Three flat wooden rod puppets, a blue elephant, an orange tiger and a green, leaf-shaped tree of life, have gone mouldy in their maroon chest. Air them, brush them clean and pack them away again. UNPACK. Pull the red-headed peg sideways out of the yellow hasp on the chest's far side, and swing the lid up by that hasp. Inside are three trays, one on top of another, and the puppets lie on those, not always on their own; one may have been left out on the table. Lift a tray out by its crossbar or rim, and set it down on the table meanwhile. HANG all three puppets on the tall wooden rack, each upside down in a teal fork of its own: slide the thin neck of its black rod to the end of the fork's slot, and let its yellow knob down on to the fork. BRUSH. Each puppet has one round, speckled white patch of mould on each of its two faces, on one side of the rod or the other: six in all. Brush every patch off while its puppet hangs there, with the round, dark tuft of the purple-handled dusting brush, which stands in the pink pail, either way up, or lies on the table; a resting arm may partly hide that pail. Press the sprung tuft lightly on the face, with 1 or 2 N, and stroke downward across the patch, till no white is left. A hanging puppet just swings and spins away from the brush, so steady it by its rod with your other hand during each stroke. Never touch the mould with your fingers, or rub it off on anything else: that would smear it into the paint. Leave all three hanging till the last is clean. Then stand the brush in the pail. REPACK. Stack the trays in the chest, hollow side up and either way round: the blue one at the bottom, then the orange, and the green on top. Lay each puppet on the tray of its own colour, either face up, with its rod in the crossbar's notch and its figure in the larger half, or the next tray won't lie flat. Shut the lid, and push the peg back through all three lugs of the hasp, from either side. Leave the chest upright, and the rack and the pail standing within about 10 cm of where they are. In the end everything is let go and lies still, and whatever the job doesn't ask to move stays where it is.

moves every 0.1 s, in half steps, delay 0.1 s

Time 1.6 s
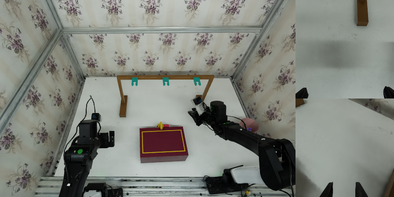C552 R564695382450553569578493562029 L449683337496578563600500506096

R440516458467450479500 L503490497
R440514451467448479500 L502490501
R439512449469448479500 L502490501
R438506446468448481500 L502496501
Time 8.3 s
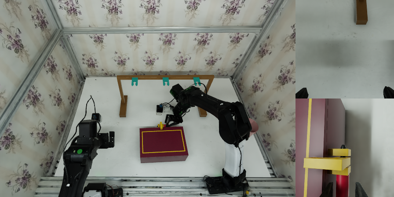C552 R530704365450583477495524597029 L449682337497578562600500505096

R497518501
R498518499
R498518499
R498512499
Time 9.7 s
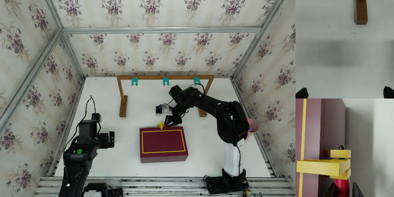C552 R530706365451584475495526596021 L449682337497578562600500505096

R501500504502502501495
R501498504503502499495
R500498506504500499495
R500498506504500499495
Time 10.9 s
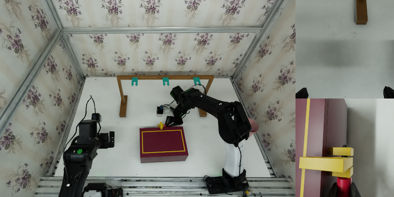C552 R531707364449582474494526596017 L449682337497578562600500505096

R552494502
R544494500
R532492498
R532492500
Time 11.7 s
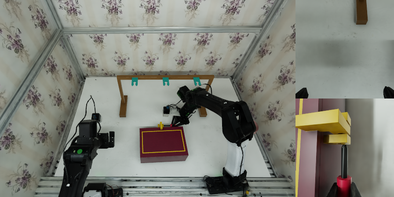C552 R541708366451584476495526597017 L449682337497578562600500505096

R513484487
R505482485
R505480485
R503480484
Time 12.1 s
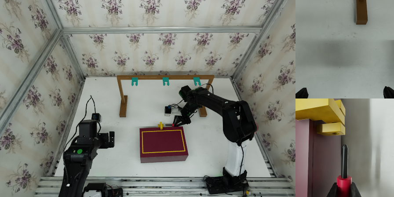C552 R542709367452584476496525597017 L449682337497578562600500505096

R503480484
R502482486
R502488486495500503500
R501496490493500502500
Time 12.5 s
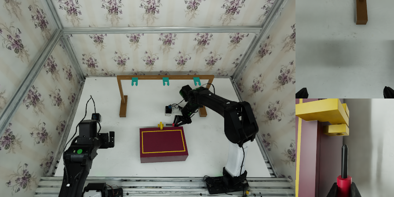C552 R543706366452584477495524597017 L449682337497578562600500505096

R500498494495502503500
R499498497
hold
hold
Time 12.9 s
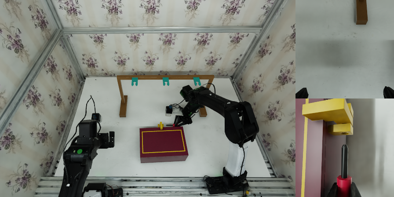C552 R543706365451584475495526597017 L449682337497578562600500505096

hold
hold
hold
R495504515502514492500
R488506530505530485500
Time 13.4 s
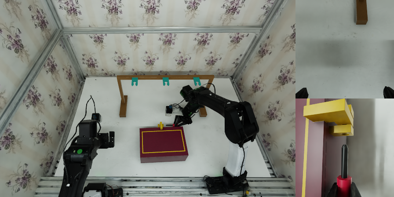C552 R543706365451583475496526596017 L449682337497578562600500505096

R486506542507542477500
R485506552511548474500
R487506555512550475500
R487502559514554475500
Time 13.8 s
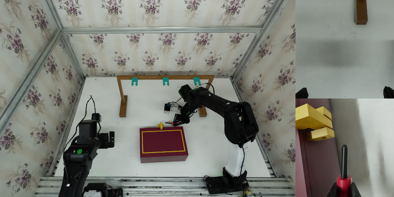C552 R542707368455587483516527595017 L449682337497578562600500505096

R495500561516556478500
R499496561515558480500
R504494558516558484500
R507496555516558484500
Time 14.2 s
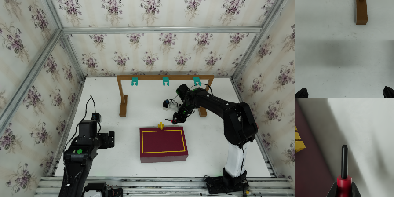C552 R543709373462592494542523588017 L449682337497578562600500505096

R513500550515558486500
R516504547513560485500
R518504548513560487500
R518502550514560488500
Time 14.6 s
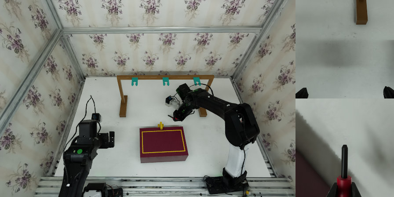C552 R545709376468595504563518575017 L449682337497578562600500505096

R517500552516560488500
R519498552518560489500
R518498554519560487500
R519496552519560487500
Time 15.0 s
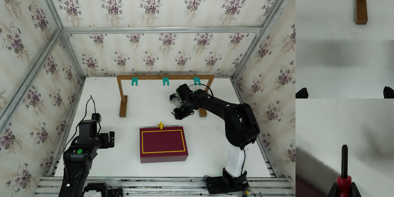C552 R549711381478596514585512552017 L449682337497578562600500505096

R517498552521560488500
R517498552521560488500
R519502550520560490500
R524504550520560490500
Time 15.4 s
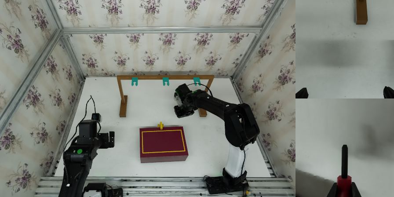C552 R552711384488597522596506527017 L449682337497578562600500505096

R528508551520560490500
R530510550519562487500
R534514551517562487500
R537514554517562487500
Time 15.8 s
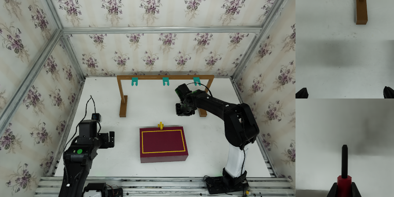C552 R555712387498596528600502500017 L449682337497578562600500505096

R538508557518562489500
R541506555518562489500
R542514551516554488500
R540522546514546488500
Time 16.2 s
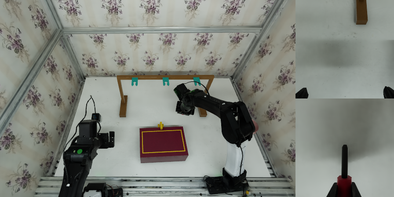C552 R559713391508595530596500474017 L449682337497578562600500505096

R531526540514536488500
R522520535514526490500
R516516535514518490500
R512516533513512492500
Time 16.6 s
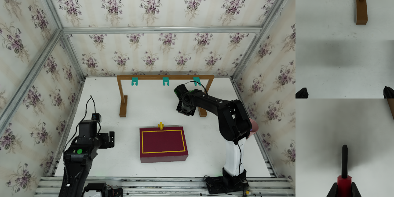C552 R562717393515595529591498459017 L449682337497578562600500505096

R510522533513508492500
R511524531511508491500
R512528527511506491500
R514528523509506490500
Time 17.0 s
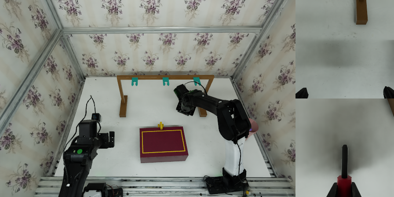C552 R562718394515594530590499457017 L449682337497578562600500505096

R514524521508506488500
R514518523510506489500
R512514523510506489500
R512512523509504490500
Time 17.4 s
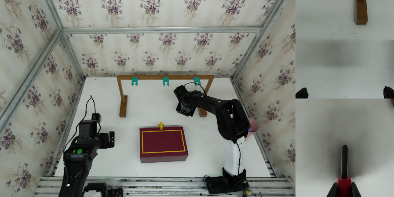C552 R562720394515594530590499457017 L449682337497578562600500505096

R512512521509504490500
R511510518507504492500
R508504513506502494500
R506500508504502495500
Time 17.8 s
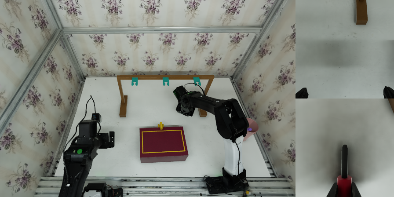C552 R563722396518593532590498456017 L449682337497578562600500505096

R503496505
hold
hold
hold
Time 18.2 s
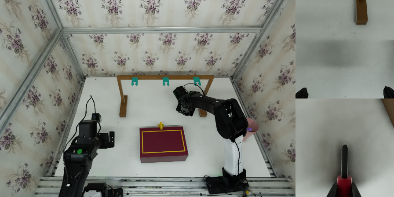C552 R564721397521592533589497455017 L449682337497578562600500505096

hold
R497500501499500502522 L520500511501516496470
R497500501499500502522 L538500521503532490470
R497470497500498500512 L552500527506544487485
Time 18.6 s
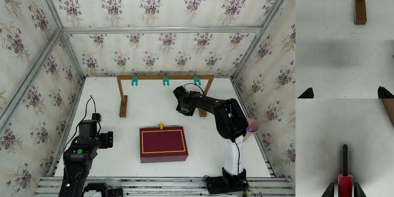C552 R564722397521592533589497455032 L450682337499578563600499502074

R497438495 L562500530508552488500
R497438495 L545498523507540490500
R505430472504488499500 L543496522509538490500
R513426445509480499500 L541496522507538490500
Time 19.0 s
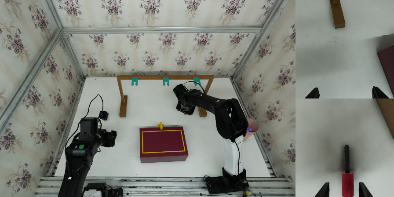C552 R564718397521592533589496455038 L458683341517577562598494481067

R519426435509476497500 L542496520507536490500
R522426438513470498500 L542496520507538490500
R521432442516466497500 L544492520510538489500
R523444440514464496500 L543490522512538489500
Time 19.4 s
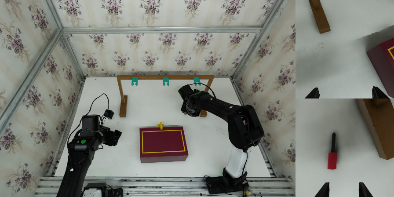C552 R568708388518591538593497462038 L463685343530575558593489465067

R525442443515464499500 L543488522513538487500
R528440446515462500500 L545486523513540487500
R527444448514462502500 L543484522513538487500
R530446447514462502500 L545480525515540486500
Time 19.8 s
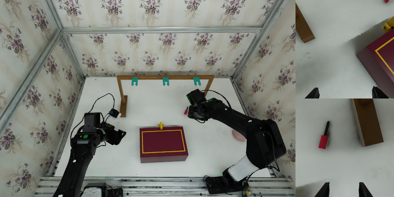C552 R574700378513588546597497477038 L469686345544573553585485450067

R529450442514460502500 L548474526517542487500
R525456443512462502500 L546474525517540487500
R525456441514460502500 L550476522517540487500
R527460435512460502500 L552478521516542484500
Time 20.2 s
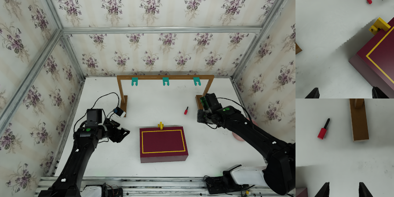C552 R580691370505584554600500492038 L474687349556569546575483436067

R525470435511462499500 L551478518516540484500
R523468430511460499500 L553478519516542484500
R520470426511458497500 L553480517516542484500
R519476428509460499500 L551478517516540484500
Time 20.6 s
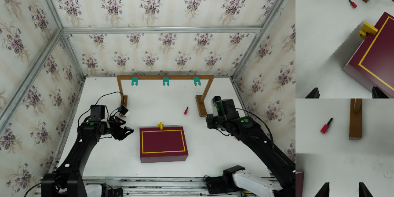C552 R587684361497579561600500506038 L481687352567564538561481423067

R504490449504468499500 L556482516514544482500
R491506470498476499500 L562484516517548480500
R485514482496482499500 L570486518518552476500
R487516489496486501500 L573490515517554474500
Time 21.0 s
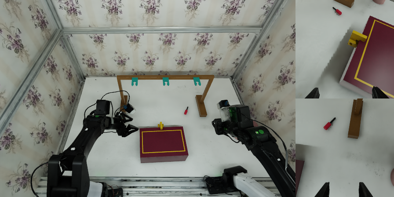C552 R590679355491576565599498515038 L488688355577558527544482412067

R488510492499490502500 L573490513517554472500
R488508492499490502500 L576490512517554472500
R491504495501494503500 L572490504517552472500
R494500498 L565490500515546473500
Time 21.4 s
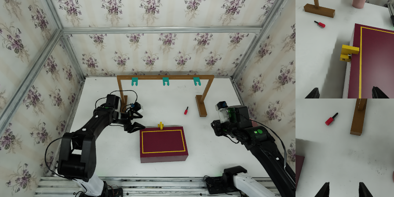C552 R589681353490577563598498519038 L499690359587549510518487403067

R496498501 L554490494511538474500
R497496501 L535488490504526480500
R499496502 L528490490502522482500
R501496503 L526490492501520484500
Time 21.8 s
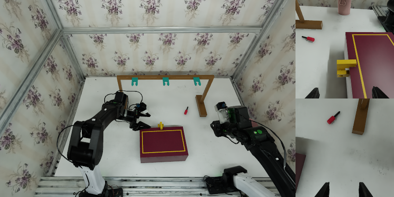C552 R589682353488578562598499520038 L507690361591542498501493400067

R501498504 L529492495499518483500
R499498504 L528494492499516485500
L523494493496516486500
L523494495496514486500
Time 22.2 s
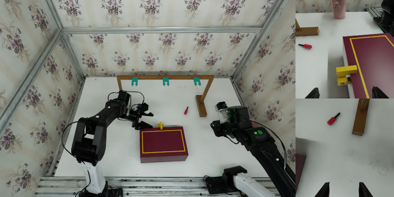C552 R589681353488577563598499520038 L510691361592538492493498400067

L522494497496514486500
L518496491494512487500
L514492490493510489500
L507492490492506491500
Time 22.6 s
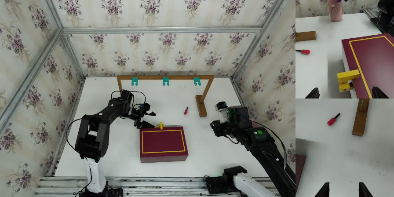C552 R589681353488577563598499520038 L513691362592536488487500401067

L506490489492504491500
L505492491490504493500
L505492491490504493500
L504494493492502493500
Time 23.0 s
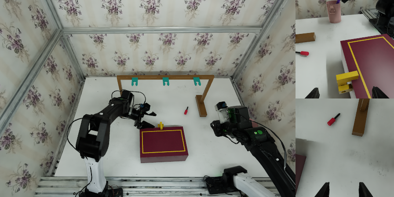C552 R589681353488577563598499520038 L513691362593535487486500401067

L502496494493502496500
L501498496
hold
hold
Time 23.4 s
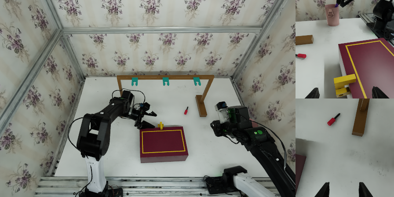C552 R589681353488577563598499520038 L514690361594532485485497401067

hold
hold
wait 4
L518516497504500499500
L533528496505500497500
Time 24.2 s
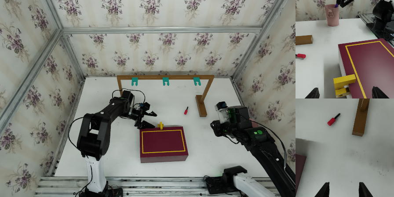C552 R589681353488577563598499520038 L514690361594532484485497401067

L540538492506500496500
L534528498506498496500
L525516506508496496500
L520510511505496497500
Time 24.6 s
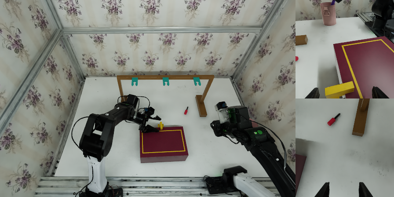C552 R589681353488577563598499520038 L520696358594531483482498402067

L517512507
L513512504
L511516499
L511520499
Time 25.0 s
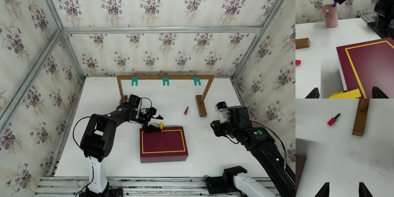C552 R589681353488577563598499520038 L523696359594529484483501401067

L511522499
L511524499
L506522502
L501518503
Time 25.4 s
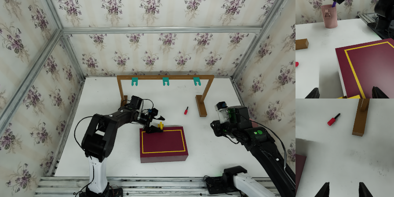C552 R589681353488577563598499520038 L525697359594529483482501402067

L499516504501496504500
L497516503499496504500
L497516501499496504500
L497516501499496504500
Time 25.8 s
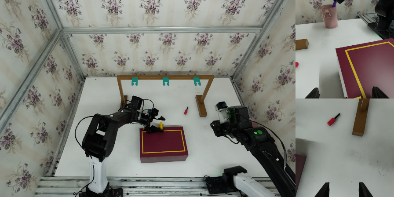C552 R589681353488577563598499520038 L525698359594528484483501402067

L497514501
L496512501
L496512501
L496512499
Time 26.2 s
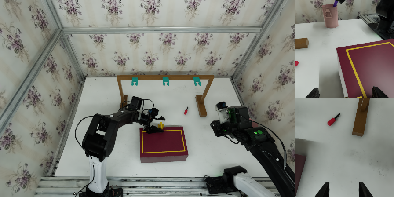C552 R589681353488577563598499520038 L525698359595528484484499401067

L496512499503498503460
L496512499503498503460
L497510503505498504460
L500500500500500500500
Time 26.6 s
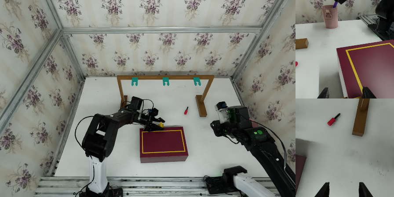C552 R589681353488577563598499520038 L525698359595527484483499401042

hold
hold
L500500500500500500514
L500500500500500500519
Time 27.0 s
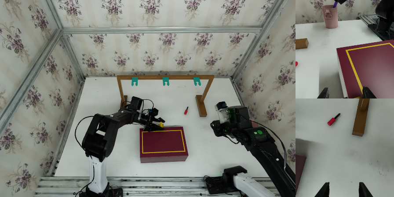C552 R589681353488577563598499520038 L525698359595527484483499401042

L500500500500500500518
hold
hold
hold
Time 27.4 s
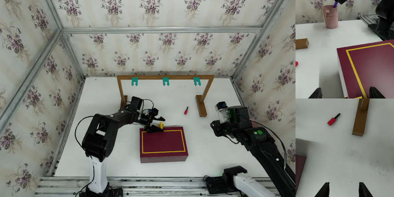C552 R589681353488577563598499520038 L526698359595527484484499401060

hold
L500502500499496508500
L497502501501492517500
L497504501501488523500
L497502501501484530500
L497500501500484532500
L496496501500484532500
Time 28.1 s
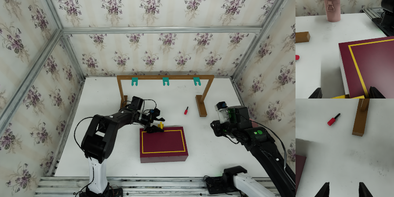C552 R589681353488577563598499520038 L526700359592536488488498401060

L496496501502486526500
L495502503502490520500
L495502503500492513500
L495500503501494509500
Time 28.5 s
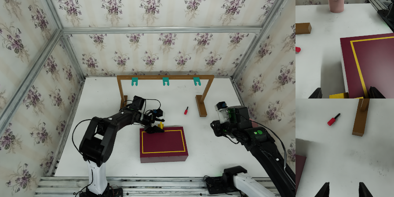C552 R589681353488577563598499520038 L525700359589545492492497400060

L496500501501494509500
L496498501502496507500
L496498501502496507500
L496498501502496507500
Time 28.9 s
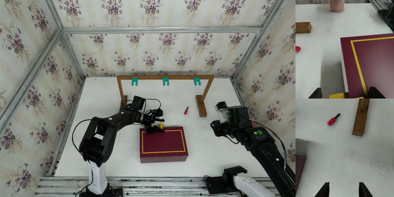C552 R589681353488577563598499520038 L525700359589545492493497400060

L496498501502496507500
L496500501
L496500501
hold
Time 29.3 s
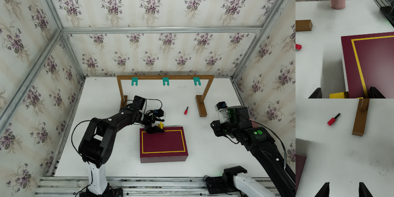C552 R589681353488577563598499520038 L525700359587548494495498400060

hold
hold
L501500498498500499460
L501500498498500499460
